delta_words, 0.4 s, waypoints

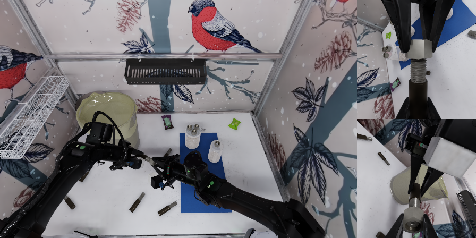R -88 634 342, -88 18 45, 10 -84 53, 26. L -156 646 380, 69 66 29, -29 62 -73, 21. Camera 894, 0 75 67, 100 0 0

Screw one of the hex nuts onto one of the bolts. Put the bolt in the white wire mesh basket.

R left 4 near 1 tipnear 48 cw 11 tipleft 27 close 26 L right 1 near 2 tipaway 0 close 21
